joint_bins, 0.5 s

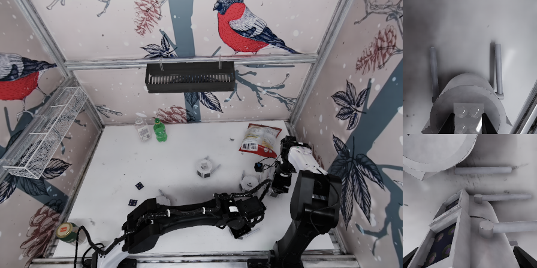R joints -12 104 74 -61 0 -82, 317 -376 72, -2 0 -100, 94 -35 -2, 94. L joints -74 131 110 -52 -2 -7, 145 -187 60, 12 -26 -96, -92 -39 0, 28. Camera -97 -62 895, 65 2 -76, 0 -100 -3

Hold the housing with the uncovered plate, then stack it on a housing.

128 128 127 129 128 128 254 128 128 128 128 128 128 60
